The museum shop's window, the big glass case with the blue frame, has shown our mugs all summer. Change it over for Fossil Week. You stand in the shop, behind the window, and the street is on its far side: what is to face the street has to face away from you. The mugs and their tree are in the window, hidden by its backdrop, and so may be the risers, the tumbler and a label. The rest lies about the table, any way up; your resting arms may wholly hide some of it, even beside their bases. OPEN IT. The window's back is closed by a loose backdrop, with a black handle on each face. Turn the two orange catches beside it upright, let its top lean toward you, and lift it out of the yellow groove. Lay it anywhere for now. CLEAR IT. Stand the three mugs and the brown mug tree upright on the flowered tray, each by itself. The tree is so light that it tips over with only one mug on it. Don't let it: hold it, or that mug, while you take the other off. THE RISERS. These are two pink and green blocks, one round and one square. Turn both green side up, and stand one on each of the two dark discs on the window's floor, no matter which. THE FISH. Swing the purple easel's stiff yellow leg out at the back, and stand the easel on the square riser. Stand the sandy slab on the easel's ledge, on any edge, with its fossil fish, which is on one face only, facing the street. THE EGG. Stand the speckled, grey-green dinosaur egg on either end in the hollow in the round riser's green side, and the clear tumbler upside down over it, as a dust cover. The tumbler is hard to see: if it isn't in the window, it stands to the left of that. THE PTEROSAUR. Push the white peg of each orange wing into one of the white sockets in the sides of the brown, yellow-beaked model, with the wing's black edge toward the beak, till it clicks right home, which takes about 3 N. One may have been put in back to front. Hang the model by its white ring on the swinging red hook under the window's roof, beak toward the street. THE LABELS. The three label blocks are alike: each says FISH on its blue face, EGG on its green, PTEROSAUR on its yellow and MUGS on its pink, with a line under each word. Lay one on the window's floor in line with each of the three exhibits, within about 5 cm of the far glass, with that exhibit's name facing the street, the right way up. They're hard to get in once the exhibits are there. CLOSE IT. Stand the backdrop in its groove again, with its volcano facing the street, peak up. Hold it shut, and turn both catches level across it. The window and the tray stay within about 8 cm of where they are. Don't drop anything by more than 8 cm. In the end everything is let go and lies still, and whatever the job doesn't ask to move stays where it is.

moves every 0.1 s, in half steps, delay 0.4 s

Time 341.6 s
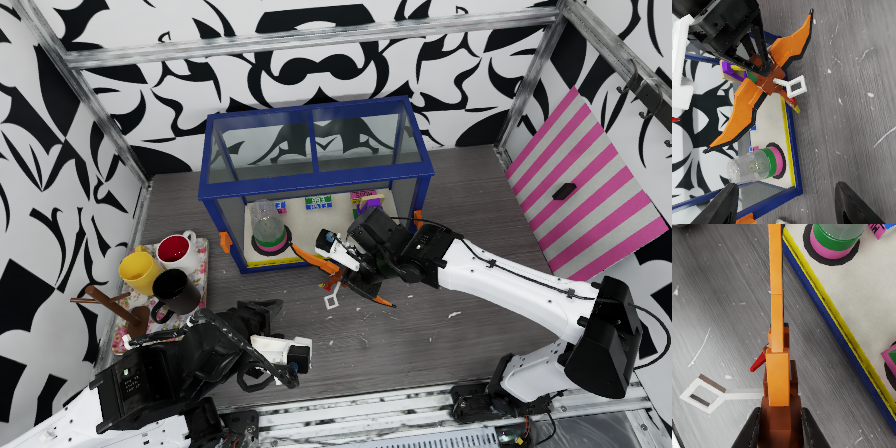C556 R496677336451581531550497586026 L464663309542564564508567427060

R470462566515602610490 L423504513471414435500
R479452560514598616490 L420502515478412434500
R489442555516590622490 L425500512487420439500
R498436550515586626490 L431498508493428443500
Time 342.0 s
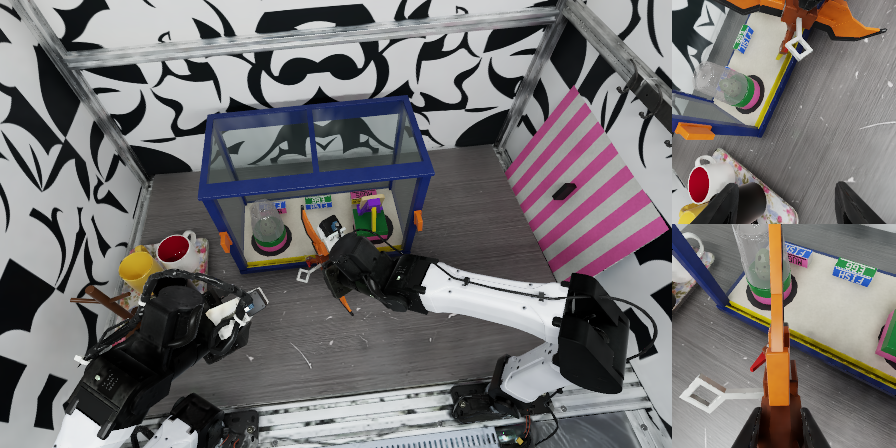C556 R488679345452563561585516550026 L444665314524570567564541435060

R508434545515578630490 L453500504498450456500
R514432541515574632490 L470502503499466468500
R523432540517566632490 L494504503500486478500
R529434541517562632490 L508504505499498484500
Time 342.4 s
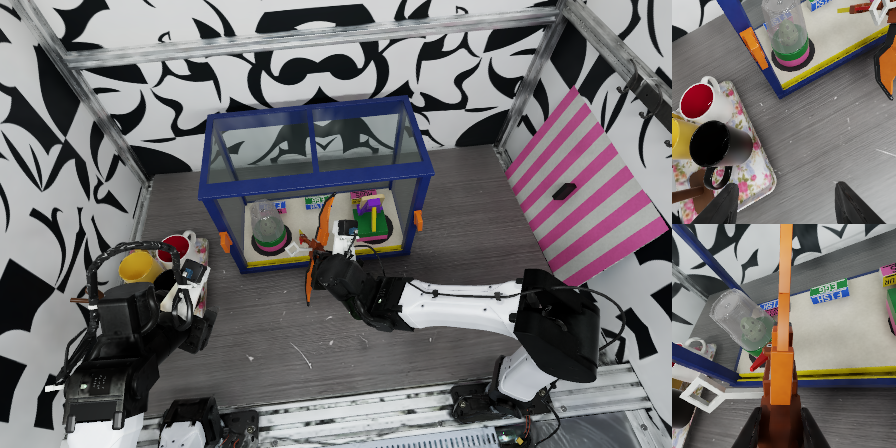C556 R485678352460539583583554515026 L427665316506570571596515478060

R526442542516550618490 L512506505499504490500
R522444546515542606490 L512506505499506492500
R512450569513530579490 L510506505497506494500
R510460595511522555490 L510506505499506494500
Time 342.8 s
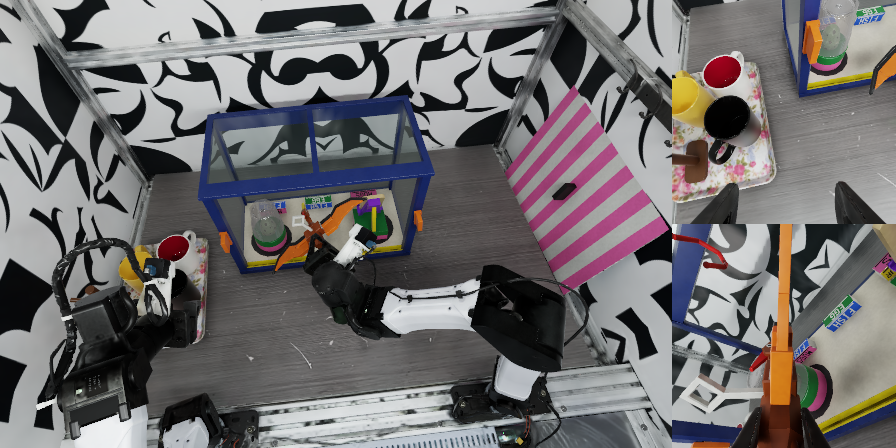C556 R485674359473516595545589498026 L422664315501569572600504495060

R510474591509514535490 L508506505498504496500
R506486571506508521490 L506502503
R497492532505500514490 L504502502
R489492509505498510490 L502502502
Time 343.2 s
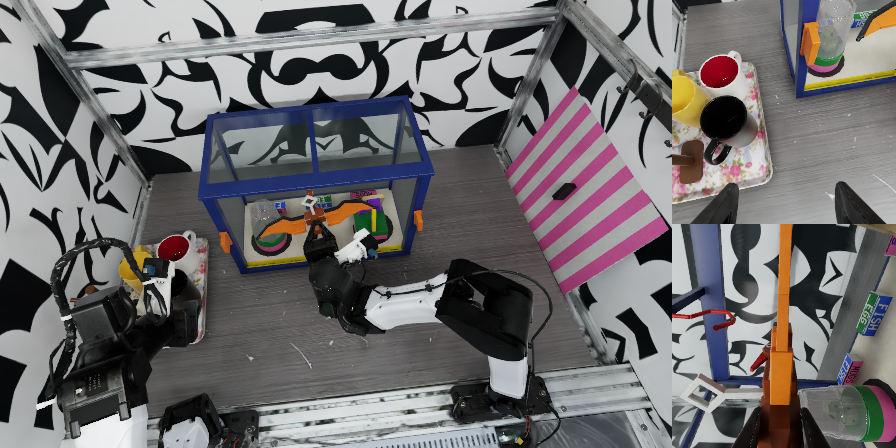C556 R485669369485503599509600498025 L423665316503569572600502494060

R490492497505498510490 L500502502
R494492495505500510490
R496492496503500510490
R496490496505500510490
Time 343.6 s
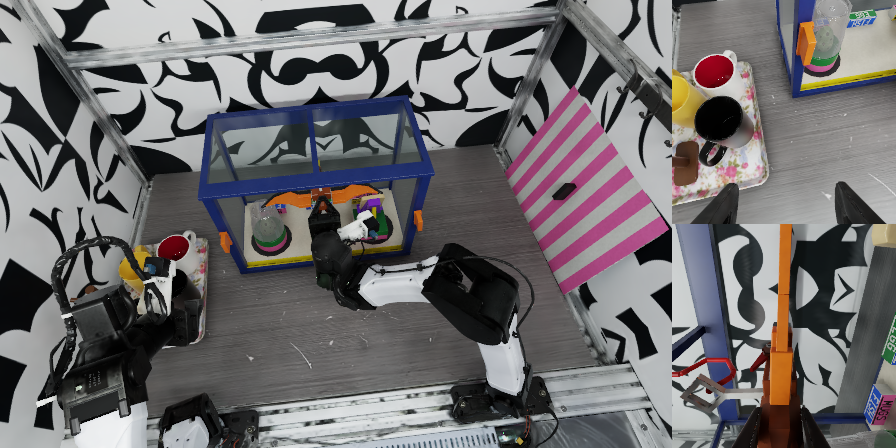C556 R487669379490502599504600499025 L423665316504569572600501494060

R496492496503500508490
R496494496503500506490
R498496496
R498498498
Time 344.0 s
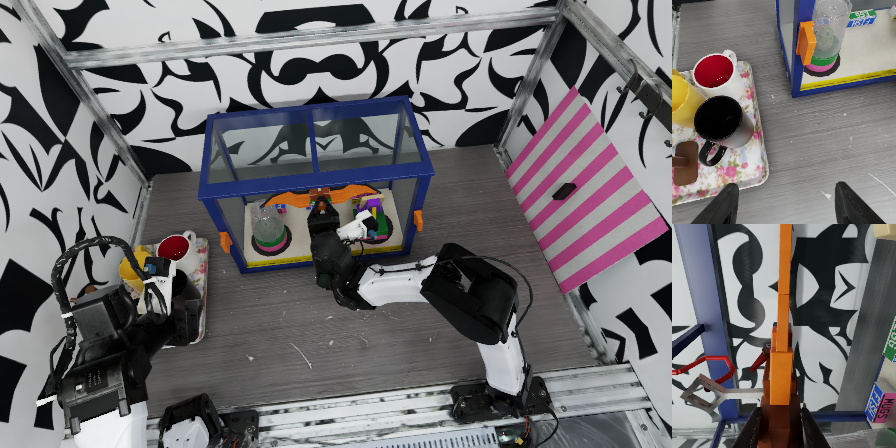C556 R487669379490501599503600499025 L423665316504569572600501494060

R500500498
hold
hold
R500504502
